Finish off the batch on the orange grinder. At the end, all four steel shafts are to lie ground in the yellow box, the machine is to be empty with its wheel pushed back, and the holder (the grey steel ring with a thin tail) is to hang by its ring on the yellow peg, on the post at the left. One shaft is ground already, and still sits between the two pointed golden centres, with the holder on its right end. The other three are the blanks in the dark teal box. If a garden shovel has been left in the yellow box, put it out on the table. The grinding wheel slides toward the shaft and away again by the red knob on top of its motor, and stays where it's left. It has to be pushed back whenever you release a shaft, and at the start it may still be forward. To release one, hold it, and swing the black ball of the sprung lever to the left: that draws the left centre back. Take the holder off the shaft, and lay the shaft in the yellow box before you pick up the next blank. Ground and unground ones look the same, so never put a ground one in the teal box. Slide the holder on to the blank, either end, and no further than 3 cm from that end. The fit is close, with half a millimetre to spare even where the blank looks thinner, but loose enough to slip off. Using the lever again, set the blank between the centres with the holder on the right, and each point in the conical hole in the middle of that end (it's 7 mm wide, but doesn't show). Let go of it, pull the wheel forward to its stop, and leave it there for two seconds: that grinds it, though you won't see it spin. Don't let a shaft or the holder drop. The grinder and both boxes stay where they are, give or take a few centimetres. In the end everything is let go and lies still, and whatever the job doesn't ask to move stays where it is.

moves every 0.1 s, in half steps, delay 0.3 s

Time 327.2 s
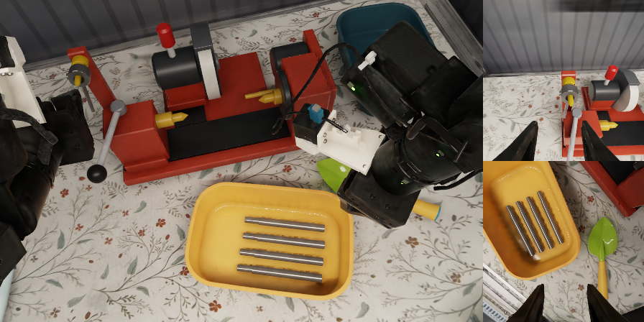C561 R528614299475596515555501584046 L434588320483535592598500518047

L493534462487498502500
L493532462487498502500
L492528462489498502500
L492528462489498502500
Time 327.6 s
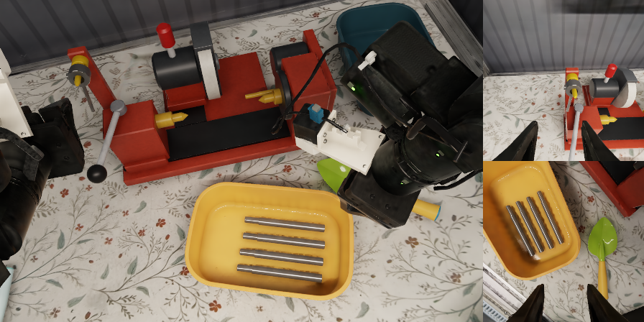C561 R528614299475596515555501584046 L433587317483536592598500518047

L493530466489498502500
L495532473489498502500
L497534477489498502500
L496536479489498502500
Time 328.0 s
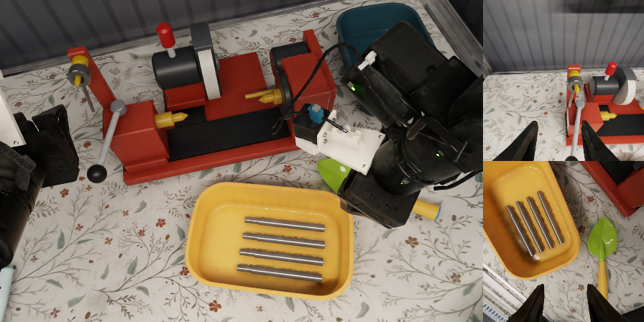C561 R528614299475596515555501584046 L433586314483536592598500518047

L496534479490498500500
L496532481490498500500
L497526483492498500500
L498514489
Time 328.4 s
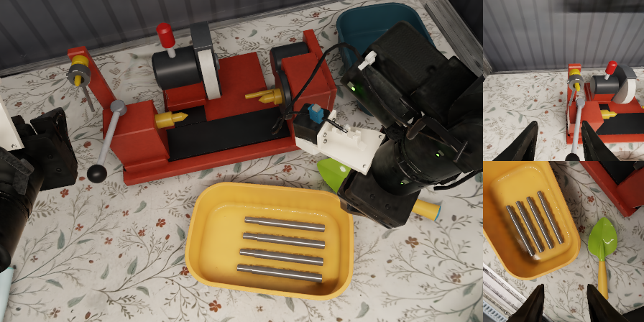C561 R528614299475596515555501584046 L432588313483537591598500518047

L499508494
hold
hold
hold
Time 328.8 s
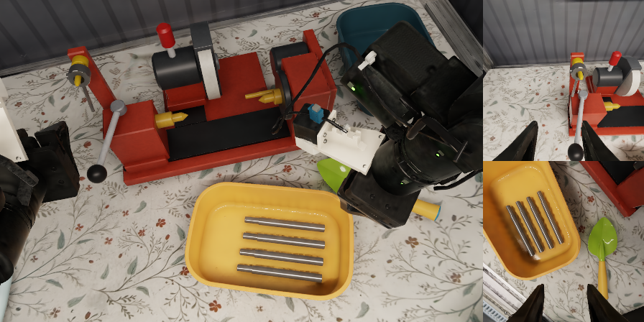C561 R528614299475596515555501584046 L432591311482540590598501519047

hold
hold
hold
hold
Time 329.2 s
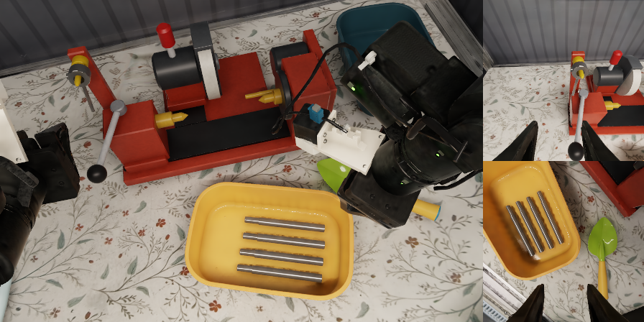C561 R528614299475596515555501584046 L432591311482540590598501519047

hold
hold
hold
hold
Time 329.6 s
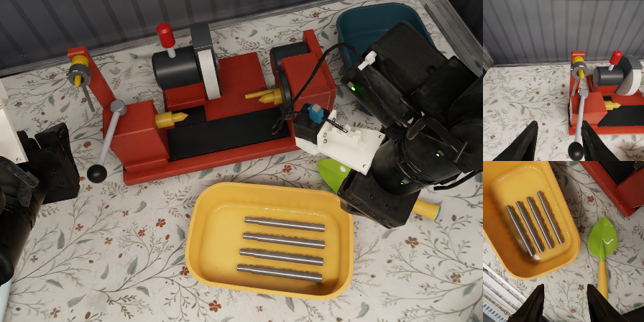C561 R528614299475596515555501584046 L432591311482540590598501519047

hold
hold
hold
hold
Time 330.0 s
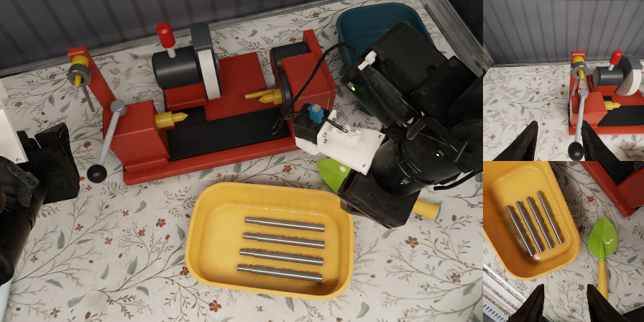C561 R528614299475596515555501584046 L432591311482540590598501519047

done
